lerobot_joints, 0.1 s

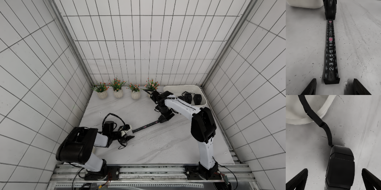R joints 34 122 103 -73 17 90, 363 -115 78, 15 -27 -95, -82 -57 3, 93. L joints -5 94 14 31 52 42, 239 143 12, 31 -83 -46, -94 -35 0, 57. Camera -53 61 796, 65 0 -76, 0 -100 0
{"right_j1.pos": 34.4, "right_j2.pos": 122.5, "right_j3.pos": 103.4, "right_j4.pos": -72.6, "right_j5.pos": 17.0, "right_j6.pos": 90.1, "right_grip.pos": 100, "left_j1.pos": -5.2, "left_j2.pos": 93.6, "left_j3.pos": 13.8, "left_j4.pos": 31.4, "left_j5.pos": 51.6, "left_j6.pos": 41.9, "left_grip.pos": 61}

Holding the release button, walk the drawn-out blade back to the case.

{"right_j1.pos": 32.2, "right_j2.pos": 114.9, "right_j3.pos": 97.2, "right_j4.pos": -67.5, "right_j5.pos": 12.0, "right_j6.pos": 64.9, "right_grip.pos": 100, "left_j1.pos": -5.1, "left_j2.pos": 93.6, "left_j3.pos": 14.2, "left_j4.pos": 31.9, "left_j5.pos": 51.2, "left_j6.pos": 39.6, "left_grip.pos": 62}
